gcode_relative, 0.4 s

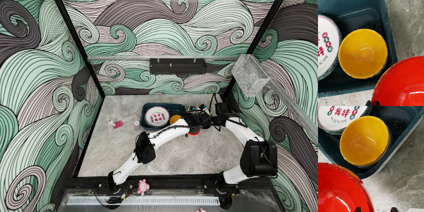R 352 -207 144, 37 59 -72, 59 -74 -31, 30. L 326 -113 171, 62 4 -78, -21 -95 -21, 5. Camera -125 53 884, 65 0 -76, 0 -100 0

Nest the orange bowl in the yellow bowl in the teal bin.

T1 G91 G1 X-1.2 Y0.7 Z0.1 A0.1 B0.1 C0.1 S0.0
T2 G91 G1 X-0.4 Y0.4 Z-0.2 A-0.1 B0.0 C0.0 S0.0
